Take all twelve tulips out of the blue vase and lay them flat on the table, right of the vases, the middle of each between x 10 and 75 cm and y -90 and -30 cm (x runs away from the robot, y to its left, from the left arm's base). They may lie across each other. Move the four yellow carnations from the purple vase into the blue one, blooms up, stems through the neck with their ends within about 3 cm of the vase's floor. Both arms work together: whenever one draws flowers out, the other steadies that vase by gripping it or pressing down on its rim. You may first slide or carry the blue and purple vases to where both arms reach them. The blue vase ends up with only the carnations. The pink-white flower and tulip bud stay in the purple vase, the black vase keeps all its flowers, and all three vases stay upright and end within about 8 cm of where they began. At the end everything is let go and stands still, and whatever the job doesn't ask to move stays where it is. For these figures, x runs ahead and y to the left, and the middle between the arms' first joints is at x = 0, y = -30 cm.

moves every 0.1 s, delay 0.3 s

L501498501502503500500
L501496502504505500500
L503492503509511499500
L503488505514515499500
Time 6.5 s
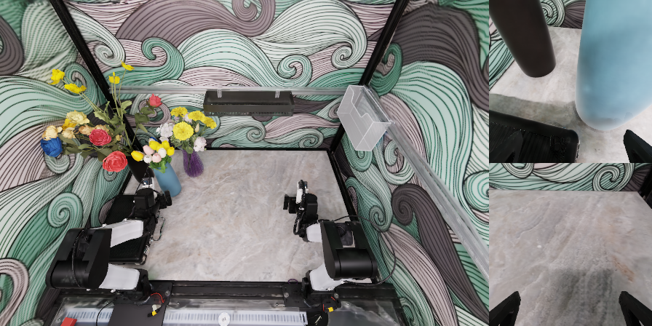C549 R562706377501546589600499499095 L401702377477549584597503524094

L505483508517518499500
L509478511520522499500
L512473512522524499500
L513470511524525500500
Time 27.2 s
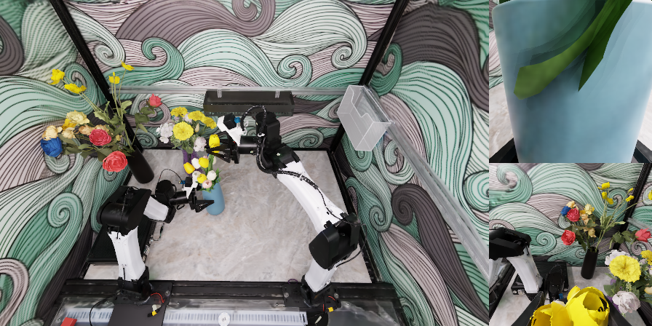C549 R474614366401508510509492599049 L468691371598501521521497402086

R500498500
R500498500
R500498500
R501498500
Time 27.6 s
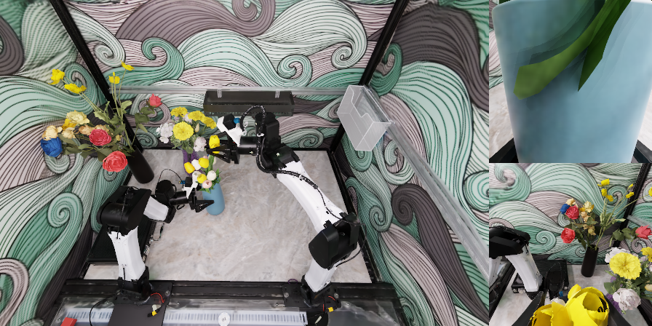C549 R474615366401509510510492599048 L468691371598501521521497402086

R501498499
R501498499
R501498499
R503484498500499500490
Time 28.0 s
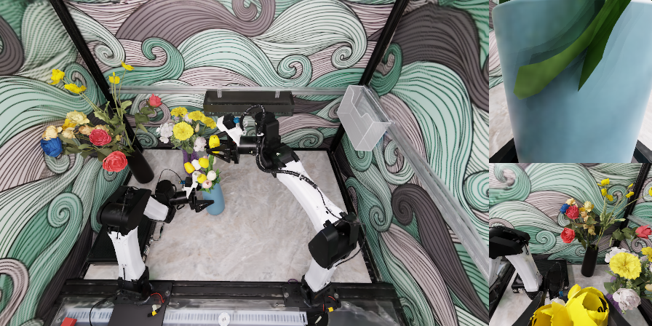C549 R474615366401509510510493599048 L468691371598501521521497402086

R505470497
R511451493501499501490
R517440489503500502490
R521443487504500503490
R522454489504501503490
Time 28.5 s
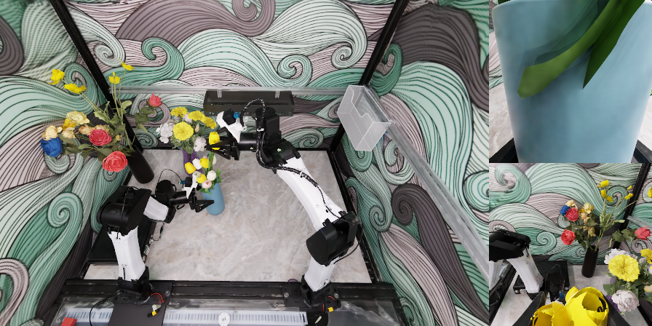C549 R474610367401510509509494599047 L468691371598501521521498402086

R528477498500504500490
R534491507497507497490
R536498512496508496490
R536508514494510493490
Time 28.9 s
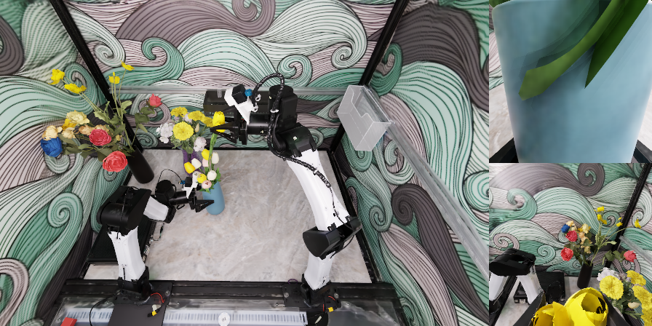C549 R481589362401504510509487599047 L468690371598501522522498402086

R537514514494512491490
R534516513495512491490
R527527515493513488490
R518541515487513486490
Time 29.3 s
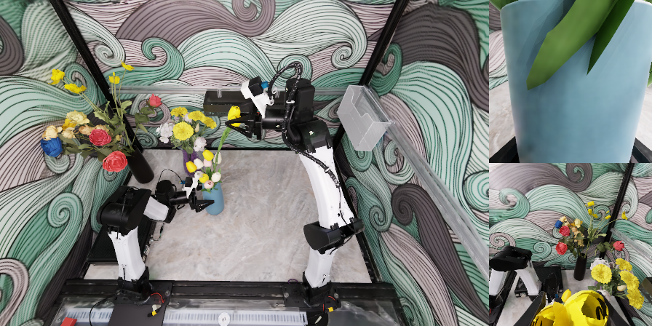C549 R492588366402508517516492598046 L468690370598501521521498402086

R508540513487510488490
R506547514485511487490
R505549514485511486490
R504541511487509488490
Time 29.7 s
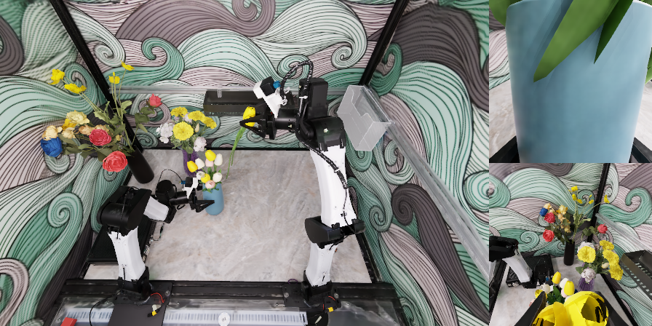C549 R501593370406519529529495596045 L468690370598501521521498402086

R503542511487510487490
R503546512486511486490
R502538509488509488490
R503542511487510487490
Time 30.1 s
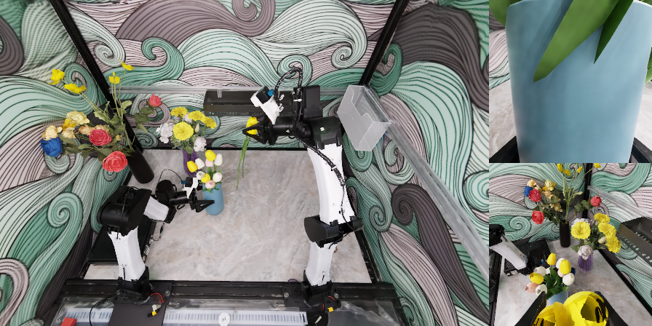C549 R504604374412533535538503592045 L468690370598501521521498402086

R504547513486511486490
R503540510488509488490
R504543510487510488490
R505546511486512487490
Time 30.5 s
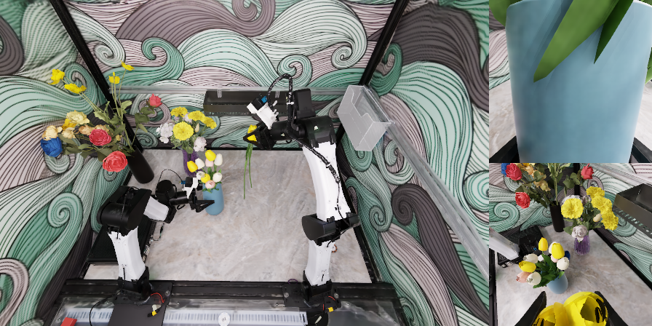C549 R505615377421547538547509588045 L468690370598501521521498402086

R504543510487511489490
R504545511487511488490
R505547512487512487490
R504542511488511489490
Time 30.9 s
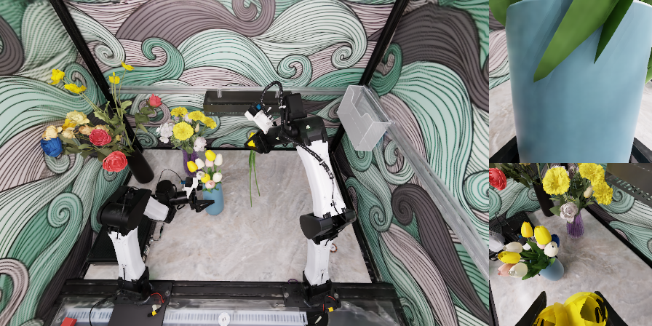C549 R506626380430560539556512582044 L468690370598501521521498402086

R504546511487512488490
R505549511487513487490
R505544509488512488490
R505547509488512488490
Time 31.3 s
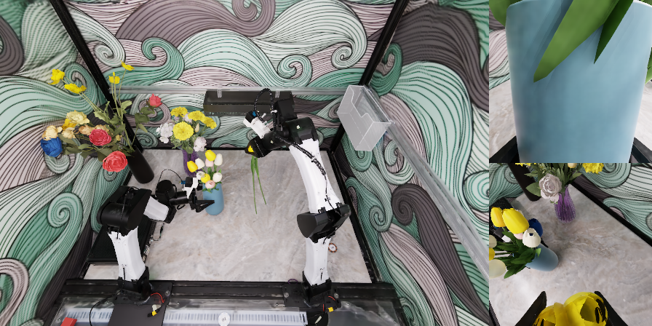C549 R508637383441571539566513574044 L468690370598501521521498402086

R506548510488513488490
R506546509489512488490
R505547510489512488490
R506549510488513487490
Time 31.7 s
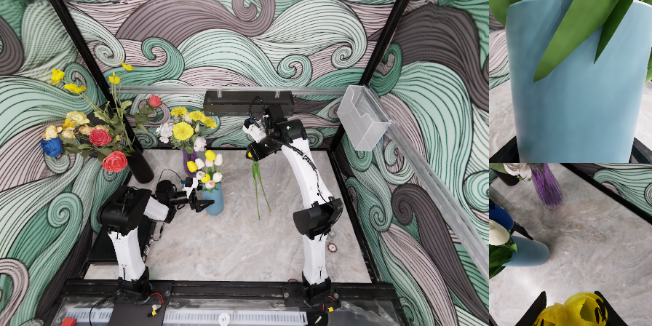C549 R509649386454581536575513565044 L468690370598501521521498402086

R506548508489513488490
R506549505488512488490
R506547503489512488490
R505550502489512488490
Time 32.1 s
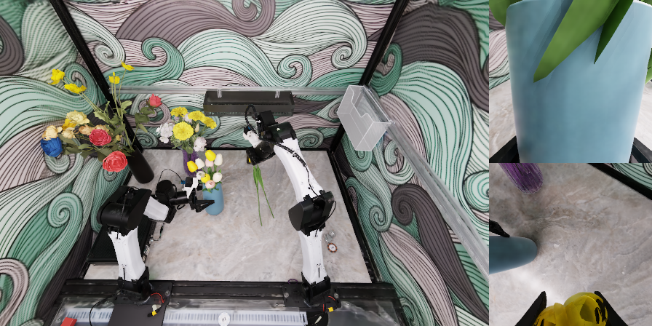C549 R511662390467589532583511555044 L468690370598501521521498402086

R504554500488511488490
R504555498488510488490
R503554498488509488490
R504558494487507489490
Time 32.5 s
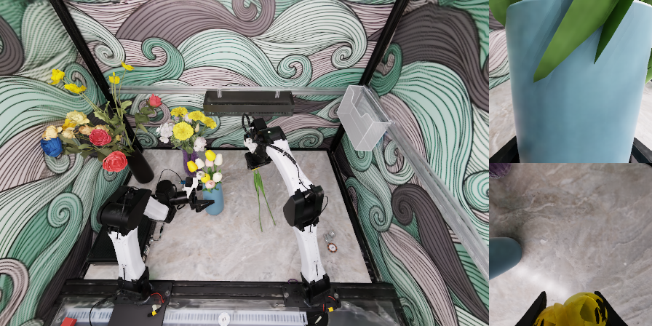C549 R512675393479594526589507545044 L468690370598501521521498402086

R505564491486505489490
R504548490489503492490
R502542495493502494490
R499541500496501495490
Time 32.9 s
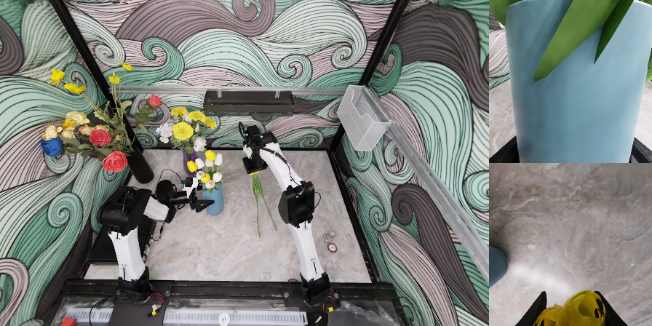C549 R511689395487597520592504538044 L468690370598501521521498402086

R498549502495501495490
R498557502494500495490
R498556501494500495490
R498550499495500495490
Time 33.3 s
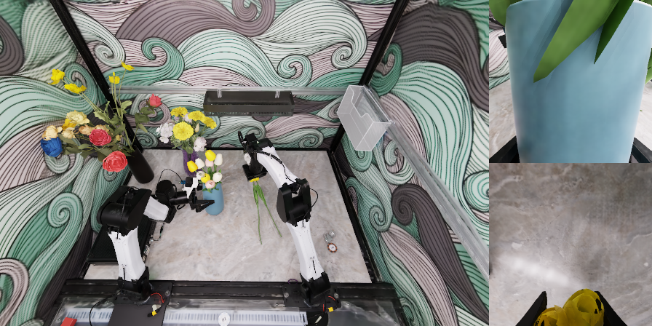C549 R512700395491599514593503536043 L468690370598501521521498402086

R499532499497499496490
R499519498498499497490
R499512497499499497527
R499510497499499497528
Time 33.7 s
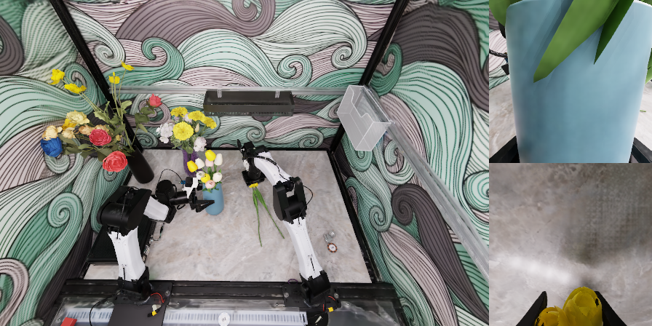C549 R512714396494599509594503535043 L468690370598501521521498402086

R500510496499499497518
R500510494498499497500
R500509493498499497500
R501507494498500498500
